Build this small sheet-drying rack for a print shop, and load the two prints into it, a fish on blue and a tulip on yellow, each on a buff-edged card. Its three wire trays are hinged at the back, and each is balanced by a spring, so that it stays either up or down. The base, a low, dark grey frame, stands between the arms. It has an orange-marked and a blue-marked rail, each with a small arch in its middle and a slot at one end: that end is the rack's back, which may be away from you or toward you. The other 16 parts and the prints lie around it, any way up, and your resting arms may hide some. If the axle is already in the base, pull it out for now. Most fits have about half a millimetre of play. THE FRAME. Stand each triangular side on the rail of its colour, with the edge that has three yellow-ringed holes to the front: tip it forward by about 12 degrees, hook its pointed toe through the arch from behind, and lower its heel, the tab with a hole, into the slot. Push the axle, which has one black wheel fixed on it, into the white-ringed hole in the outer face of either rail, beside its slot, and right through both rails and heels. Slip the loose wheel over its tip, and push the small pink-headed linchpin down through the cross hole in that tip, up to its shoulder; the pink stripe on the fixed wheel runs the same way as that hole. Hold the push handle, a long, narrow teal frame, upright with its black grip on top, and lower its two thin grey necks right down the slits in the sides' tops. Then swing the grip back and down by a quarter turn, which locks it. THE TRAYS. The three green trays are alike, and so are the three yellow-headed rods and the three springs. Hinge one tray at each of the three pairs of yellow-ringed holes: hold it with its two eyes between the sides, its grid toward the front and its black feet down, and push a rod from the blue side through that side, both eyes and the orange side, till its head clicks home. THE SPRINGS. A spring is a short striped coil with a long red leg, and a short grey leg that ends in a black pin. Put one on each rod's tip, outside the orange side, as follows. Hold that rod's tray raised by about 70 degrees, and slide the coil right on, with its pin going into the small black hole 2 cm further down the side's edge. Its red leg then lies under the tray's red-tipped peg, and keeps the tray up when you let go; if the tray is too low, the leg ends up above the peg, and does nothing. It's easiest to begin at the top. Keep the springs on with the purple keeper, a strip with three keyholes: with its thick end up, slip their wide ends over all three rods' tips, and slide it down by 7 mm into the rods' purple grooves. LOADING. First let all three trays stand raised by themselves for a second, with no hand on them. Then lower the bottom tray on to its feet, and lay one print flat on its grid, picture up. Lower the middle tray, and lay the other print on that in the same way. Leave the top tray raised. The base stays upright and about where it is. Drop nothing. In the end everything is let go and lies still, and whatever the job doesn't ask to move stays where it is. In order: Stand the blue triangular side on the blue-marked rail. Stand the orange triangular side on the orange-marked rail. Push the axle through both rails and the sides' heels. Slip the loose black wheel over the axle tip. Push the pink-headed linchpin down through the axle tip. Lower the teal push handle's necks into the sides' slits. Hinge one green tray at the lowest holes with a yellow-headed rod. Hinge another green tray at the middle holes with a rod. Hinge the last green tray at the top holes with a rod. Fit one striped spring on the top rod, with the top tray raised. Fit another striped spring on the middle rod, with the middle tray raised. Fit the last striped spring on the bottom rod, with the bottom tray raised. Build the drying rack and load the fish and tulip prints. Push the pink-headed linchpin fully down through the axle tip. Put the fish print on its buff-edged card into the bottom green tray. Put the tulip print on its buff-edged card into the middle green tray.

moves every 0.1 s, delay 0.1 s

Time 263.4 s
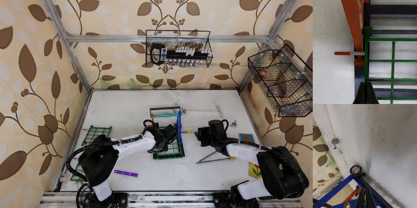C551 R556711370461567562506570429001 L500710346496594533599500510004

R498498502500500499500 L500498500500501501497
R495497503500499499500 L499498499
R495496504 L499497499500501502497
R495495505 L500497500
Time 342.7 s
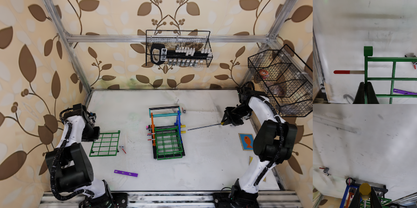C551 R592693379465593511516517403013 L421696353498599512600501507004

R489489522510506504490 L555461528509486500497
R492502514508502502490 L557461524509486499497
R495504508506500501490 L559460518510487497497
R496503503504500502490 L559460514510487496497
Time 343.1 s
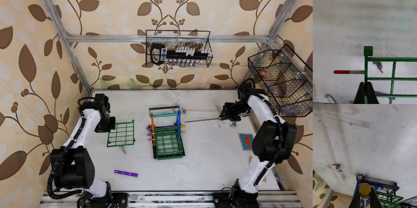C551 R590693381464592515512520403013 L443687361499598519599498512004

R496497505504500502490 L560461507509487495497
R496496506505500502490 L561461503509487494497
R497496506505500502490 L560465496507488495497
R497496506505500501490 L559469490505489496497
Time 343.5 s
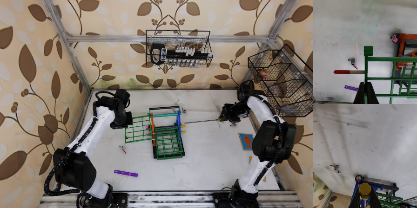C551 R590693381463592514511520403013 L465677360504597525598492516004

R497496506505500501490 L558482485500491501497
R497496506505500501490 L557494481496494505497
R497496505504500501490 L558504482496498508497
R497496504503500501490 L558508482497501509497
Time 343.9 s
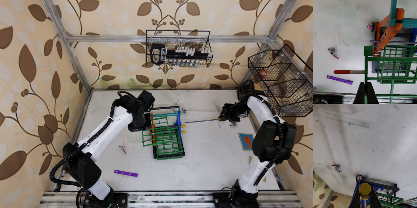C551 R589693382463591516511522403013 L488676352502598519599495514004

R498497503 L545512498502502506497
L532515513505502502497
L510515523505499502497
L499514527505497502497
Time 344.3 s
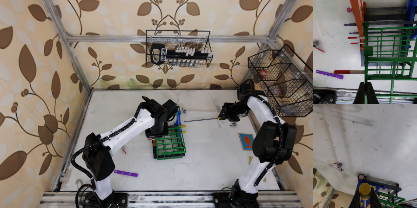C551 R589692383462591518511524404013 L501682349498599515600501508004

L495509522504497502497
L496504517504498501497
L499499514505500500497
L501497512505500500497
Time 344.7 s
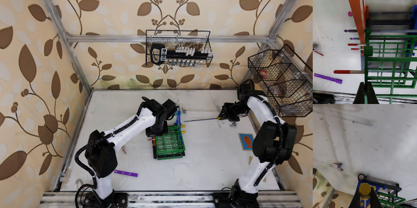C551 R589692383462591518511524404013 L499685351497599515599502511004

L500497511505500501497
L500496511505500501497
L500496510504500500497
L501497509503500500497
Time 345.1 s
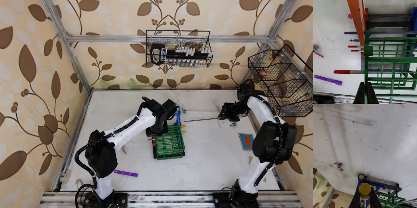C551 R589692383462591518511524404013 L499685353496598517599502510004

L501497507
L502497504
L502497501
L501498500
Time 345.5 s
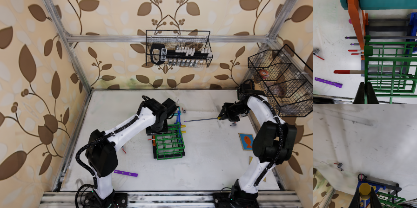C551 R589692383462591518511524404013 L499685354496598519599502510004

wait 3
R500501503501501500490 L502502502501500499497
R499502507502501500490 L503503504502500498497
R498503510503501500490 L503507506502500497497
R498505513504502500490 L502511506502500497497
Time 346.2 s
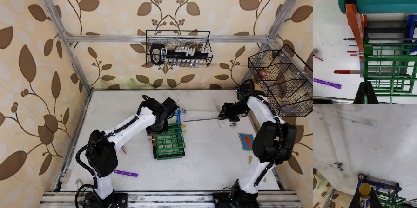C551 R588692383462591519511524404013 L500685356498598521599500510004

R497506512503502500490 L499514505
R496508511 L497514504
R496509506 L497511502500500499497
R495509503499500500490 L496510499499500500497
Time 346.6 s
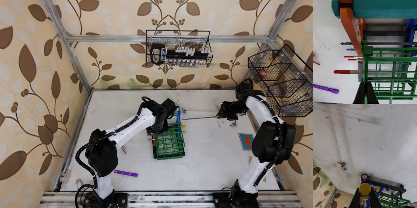C551 R587692386462590522510527404013 L500689357498598521599500511004

R498509501 L496506497
R499508502 L497505497
R501509502 L497504497
R501509502 L497503497
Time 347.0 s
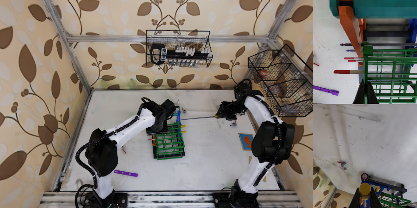C551 R586692385462590521510527404013 L500689357498598521599500511004

R501508502 L497503497
R501508502 L497503497
R501508502 L497502497
R501508501
R501507501 L500498499
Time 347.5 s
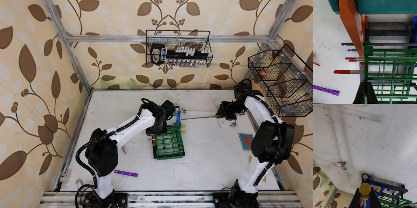C551 R586693386462590521510527404013 L499691357497598520599501511004

R501505500 L501496500
R501502500 L501496500
L501497499
L501498499
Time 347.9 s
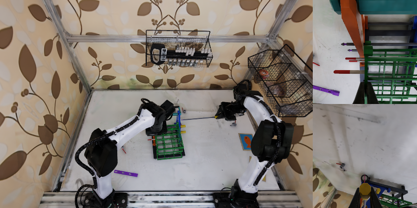C551 R586694386462590521510526404013 L499690357497598521599500511004

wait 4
L500501502
L500502504
L500503505
L501504506
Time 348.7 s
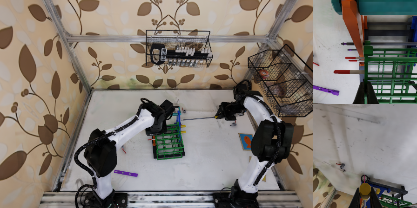C551 R586694386463590521510526404013 L499690357498598521599499511004

L501505507
L501505508
L501507508
L502508509
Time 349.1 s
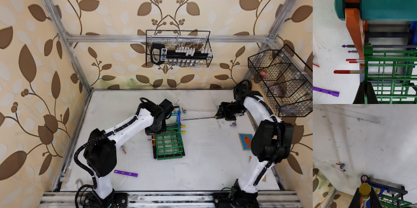C551 R586694386463590521510526404013 L498690358499598521599499511004

L503510510
L503511511
L503510510
L503510510
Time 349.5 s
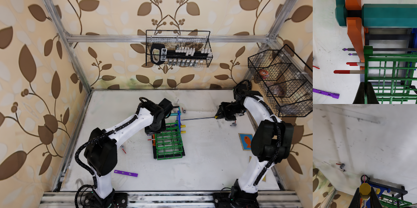C551 R586694386463590521510526404013 L498692360498598521599499511004

L503509511
L503508510
L504508508
L504506506
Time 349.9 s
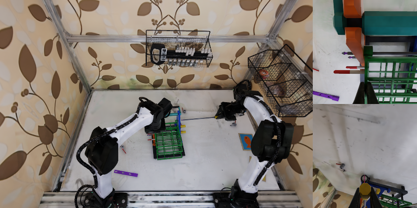C551 R586694386463590521510526404013 L497693361499598521599499511004

L504505505
L504505505
L504505505
L503505504
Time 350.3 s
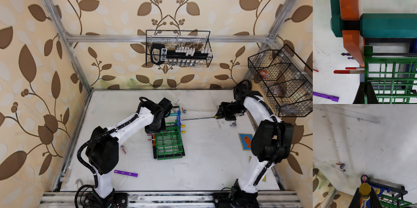C551 R586694386463590521510526404013 L498693362499598521599499511004

L501503502
hold
hold
hold
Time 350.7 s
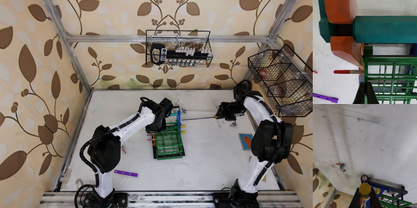C551 R586694386463590520510526404013 L498694363498598521599500511004

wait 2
R499500500 L499500501
R497499500 L499500502
R496499500
R495499500
R494499500
R493499500
R493499501
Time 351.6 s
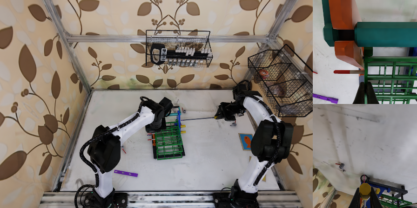C551 R585695385462590520510525404013 L498694363498598521599499511004

R493498501
R492497502
R491496502
R491496503
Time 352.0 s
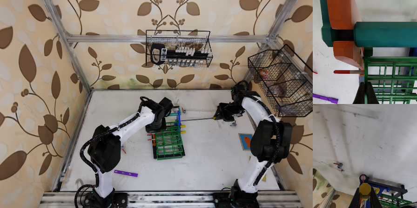C551 R584695385462591519510524403013 L498694363498598521599500511004

R490496503503500499490
R489497502
R490498502
R492497503
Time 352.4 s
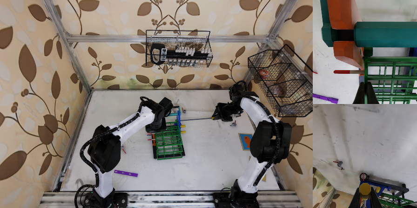C551 R581695385462590519510524403013 L498694363498598521599500511004

R492497503
R489497503
R489497502
R490497502
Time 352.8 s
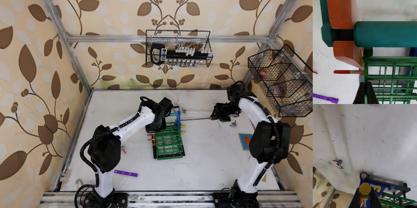C551 R578695385462590519510525404013 L498694363498598520599500511004

R490497502
R492497502
R492497502
R491497501
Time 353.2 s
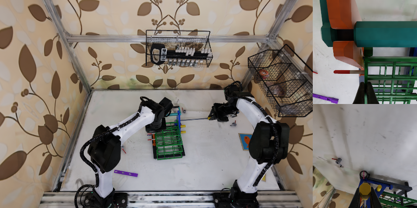C551 R575695384461590519510525404013 L498694363498598520599500511004

R492497502
R491497501
R491497502
R491497502
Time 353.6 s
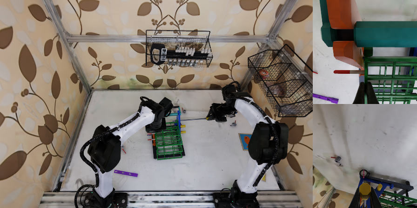C551 R573695384462590519509525404013 L498694363498598520599500511004

R491497502
R491497501
R492498501
R492497501
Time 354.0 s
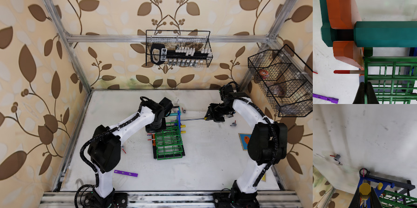C551 R570695384462590519509525404013 L498694363498598520599500511004

R491497502
R492497502
R491498501
R491498501
